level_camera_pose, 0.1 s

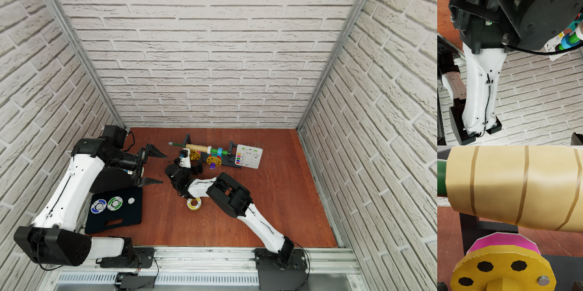R -132 781 553, 24 14 96, 97 -12 -22, 92. L -208 576 355, 82 56 10, 3 -21 98, 92. Camera 881, 0 78 63, 100 0 0
R467695388524514596597488478092 L448644339582556510503479598092

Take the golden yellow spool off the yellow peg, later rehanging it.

R467696391522514597597488480093 L448644339582556510503478598093
